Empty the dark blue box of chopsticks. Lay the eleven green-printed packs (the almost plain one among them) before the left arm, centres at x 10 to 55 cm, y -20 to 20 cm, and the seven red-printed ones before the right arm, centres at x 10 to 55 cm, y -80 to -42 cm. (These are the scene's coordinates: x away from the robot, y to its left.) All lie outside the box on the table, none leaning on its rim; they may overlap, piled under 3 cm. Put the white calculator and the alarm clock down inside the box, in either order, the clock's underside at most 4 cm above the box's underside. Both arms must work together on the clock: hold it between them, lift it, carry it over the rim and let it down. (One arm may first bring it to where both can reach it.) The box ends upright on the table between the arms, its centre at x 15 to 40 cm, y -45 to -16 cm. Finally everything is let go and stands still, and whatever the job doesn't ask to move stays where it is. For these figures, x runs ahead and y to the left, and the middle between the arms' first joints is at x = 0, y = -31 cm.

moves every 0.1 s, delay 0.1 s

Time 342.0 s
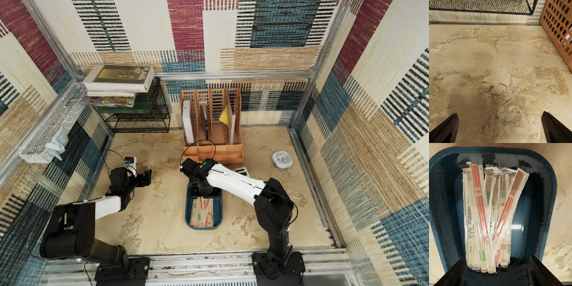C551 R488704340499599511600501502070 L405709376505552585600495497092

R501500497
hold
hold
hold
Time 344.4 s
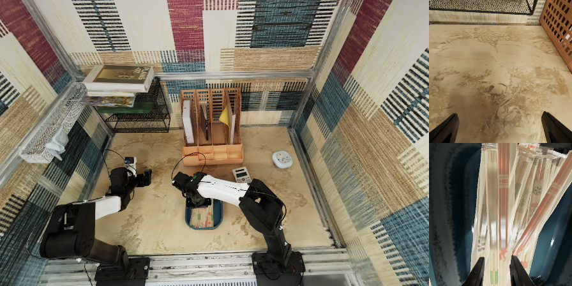C551 R480718336498599514600500509030 L405709376505552585600495497092

R504506503
R504505502
R503503502
R502502502
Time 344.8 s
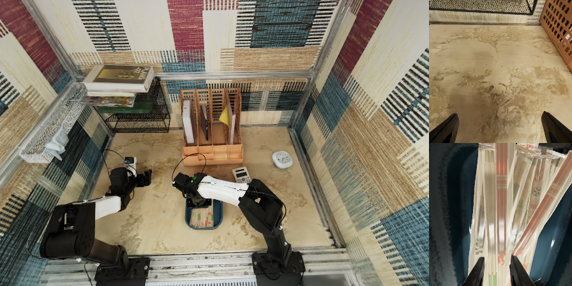C551 R480719336499599515600499509030 L405709376505552585600495497092

hold
hold
hold
hold
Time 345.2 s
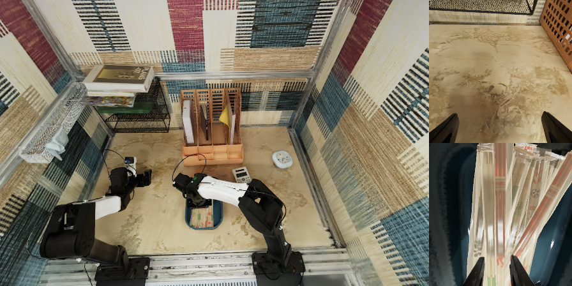C551 R480719337499599516600499509030 L405709376505552585600495497092

R499501500
R497502499
R497505499
R497506500
R497505500
R498506499
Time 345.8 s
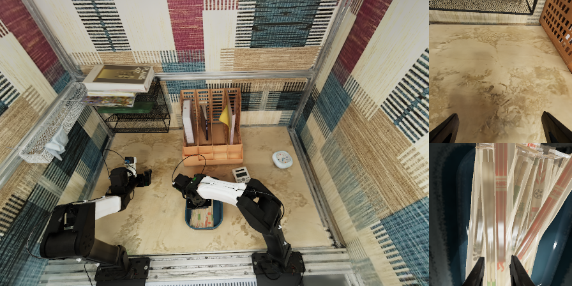C551 R480721337500599516600498509030 L405709376505552585600495497092

R499508499
R499507499
R499505499
R498502500
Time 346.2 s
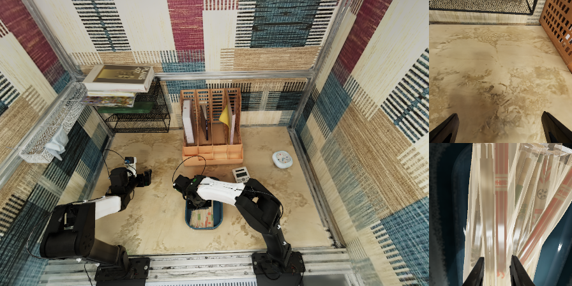C551 R480723337500599516600498509030 L405709376505552585600495497092

hold
hold
hold
hold
R499499499500500500485 L494498491494500500478
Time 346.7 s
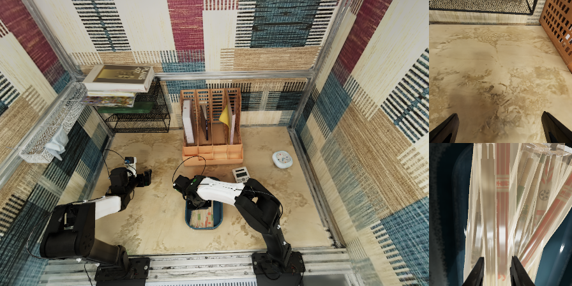C551 R480723337500599516600499509030 L405709376505552585600495497092

R499500499500500500485 L488496481487500501478
R499484499500500500492 L485493477484500501488
R499469499 L486489478485500501500
R499455499 L490496476484502501500
